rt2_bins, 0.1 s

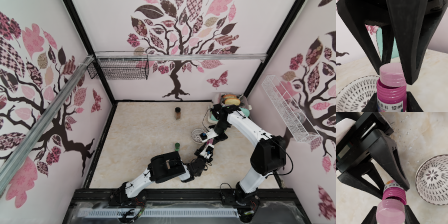R 271 -182 148, -15 19 -97, 92 38 -7, 34. L 265 -166 103, 86 -52 3, -51 -85 -16, 33. Camera -124 72 885, 65 1 -76, 0 -100 -2

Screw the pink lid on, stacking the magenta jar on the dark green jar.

0 128 128 128 128 128 128 205 128 128 128 128 128 128 176
